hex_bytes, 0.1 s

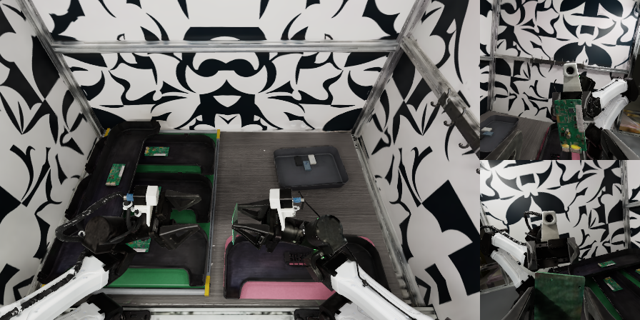R 3 569 274, -96 -21 16, 11 21 97, 47. L -98 559 281, 95 -29 12, 8 -15 -98, 72. Camera 911, 1 79 61, 100 -1 0

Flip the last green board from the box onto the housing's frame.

82D7CB7FD81984D80E9857F08338297C67FA7F0355
